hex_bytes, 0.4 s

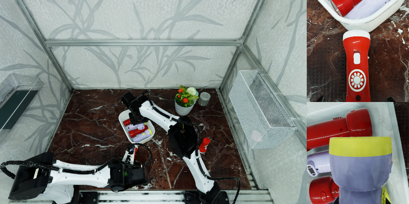R -83 771 502, -4 96 29, 96 -4 26, 36. L -125 794 276, 1 72 70, 98 15 -16, 60. Camera 880, 0 77 64, 100 1 0

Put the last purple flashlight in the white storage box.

74F7FE9CD8588266D0FFF7FB80280F7F88097E458D
